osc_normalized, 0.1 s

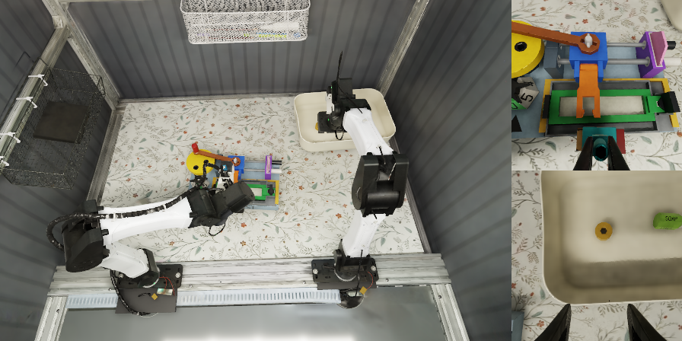R 457 -296 154, 49 1 -87, 1 -100 -1, 52. L 221 36 136, 69 -13 -72, -13 -99 6, 11. Camera -182 -48 959, 50 1 -86, -3 -100 -3

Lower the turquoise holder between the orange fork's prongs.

[0.000, 0.000, 0.000, 0.000, 0.000, 0.000, -0.14, -0.001, 0.001, -0.003, 0.000, 0.000, 0.000, 1.00]
